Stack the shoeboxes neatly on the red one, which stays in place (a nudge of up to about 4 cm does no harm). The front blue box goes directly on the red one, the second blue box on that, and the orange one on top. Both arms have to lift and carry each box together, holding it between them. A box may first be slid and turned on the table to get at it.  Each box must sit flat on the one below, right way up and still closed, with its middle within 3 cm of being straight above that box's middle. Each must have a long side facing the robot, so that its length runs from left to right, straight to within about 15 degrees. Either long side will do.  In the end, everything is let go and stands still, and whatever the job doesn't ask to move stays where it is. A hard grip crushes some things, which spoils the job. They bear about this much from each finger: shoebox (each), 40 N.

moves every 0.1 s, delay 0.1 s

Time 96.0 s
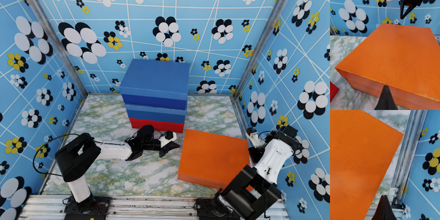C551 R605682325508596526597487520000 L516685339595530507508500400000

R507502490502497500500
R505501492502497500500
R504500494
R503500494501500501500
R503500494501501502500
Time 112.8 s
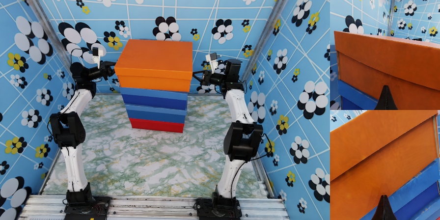C551 R534626410411509545543547577000 L443618419595486529528487405000

R506482500507502499500 L492512512496499500500
R507480500507503499500 L491512513496499500500
R507481501507503499500 L491514513496499499500
R504482500507502499500 L494516513495499499500
R502482500507502499500 L497516512495499499500
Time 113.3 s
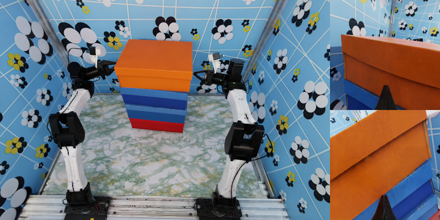C551 R537625410412509546545547576000 L440617419594485531529488405000

R500483499507501499500 L499515511495500500500
R500483499507501499500 L499515511495500500500
R500483499507501499500 L499515511495500499500
R500483499507501499500 L499514510495500499500
R500484499506501499500 L499510507496500500500
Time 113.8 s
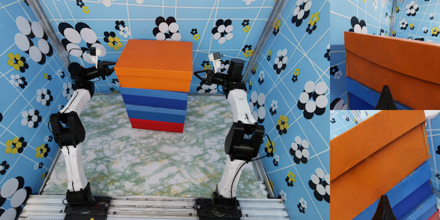C551 R537625410412509546545547576000 L440619421594486531529486405000

R500487499505501499500 L499503503
R500491499504501500500 L500497500
R500495500 L500496498
R500497499 L500498498
hold
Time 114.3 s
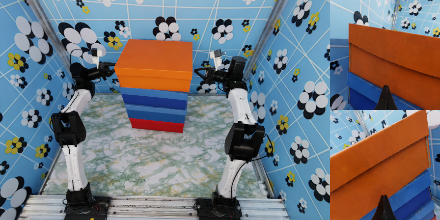C551 R537620410412506547545540579000 L440621423594487532529483406000

R500503500
R500505501497501500500
R500507502497501500500
R500506502497500500500
R500506501
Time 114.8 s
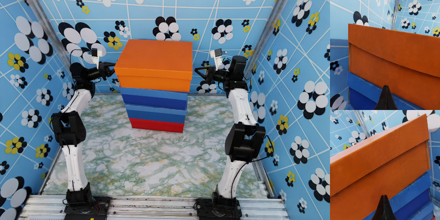C551 R537620410413506548546540579000 L440621423594487531529483406000

R500505501
R500504501
R500503501
R499502501
L500497499
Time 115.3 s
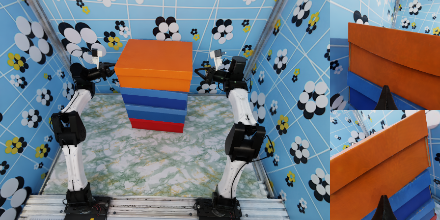C551 R537621410413507548546543578000 L440622423594487531529483406000

L500497499
L500497499
L500497499
R503501496501498500514 L497495492502501500514
R507501491500497500511 L493493486503502500511
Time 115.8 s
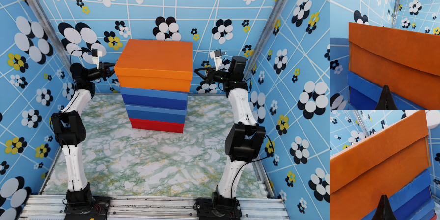C551 R537621410413507548546542578001 L439622423594487531529483406001

R516499481500497500534 L484491477503502500534
R524498473500497500525 L478488469503502501525
R524495463500498500534 L478485461503502501534
R519489454502498500520 L483484456503501501521
R511486450503498500528 L490486455503502501528
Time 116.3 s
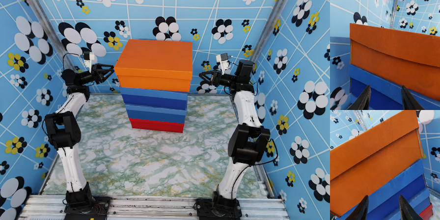C551 R545623404412508547546544577050 L431622415594487531529484406051

R506486453503497500518 L495489459502502500518
R505490462502497500510 L496491467502502500510
R505495469500498501516 L496496474500501500516
R504500475499498501515 L496497479499501499516
R503500477499499501508 L497497482498500499509
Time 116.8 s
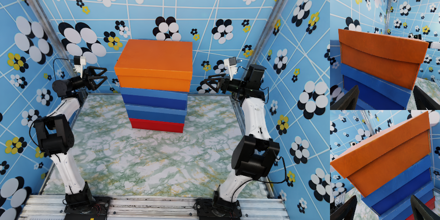C551 R549620390412507547545542579088 L427619401594487530528487405088

R502497480 L498496486
R502496480 L499496488
R502495481 L499496490
R503495483500500501506 L497499493497500498506
R503495484500501500506 L495500495496499498506
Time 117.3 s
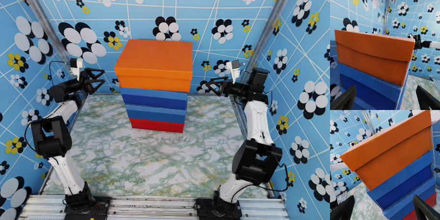C551 R550619386412507547545542579089 L426618396594487530529488405090

R503495486 L495500496496499498500
R501495489 L497499498496499498500
R500496491 L500498499497500498500
R500496492 L501498500497500498500
R500496492 L501499500497500498500
